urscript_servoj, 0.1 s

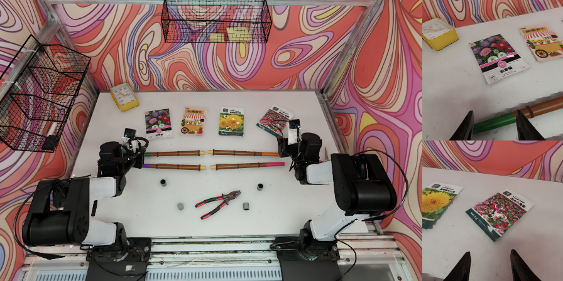R joints 0 94 26 44 -10 -7, 402 -285 86, 90 14 -40, 18 -98 4, 44. L joints 3 80 18 34 12 12, 356 287 84, 87 -16 -46, -22 -97 -7, 44. Camera -144 14 854, 57 -1 -82, -1 -100 1
servoj([-0.0069, 1.6453, 0.4455, 0.7671, -0.1670, -0.1167]) # right
rq_move(134) # right
servoj([0.0473, 1.4048, 0.3160, 0.5969, 0.2075, 0.2097]) # left
rq_move(135) # left

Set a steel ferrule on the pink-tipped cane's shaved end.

servoj([-0.0210, 1.5916, 0.4750, 0.5770, -0.3602, -0.2983]) # right
rq_move(135) # right
servoj([0.1028, 1.3220, 0.3186, 0.3990, 0.4612, 0.4091]) # left
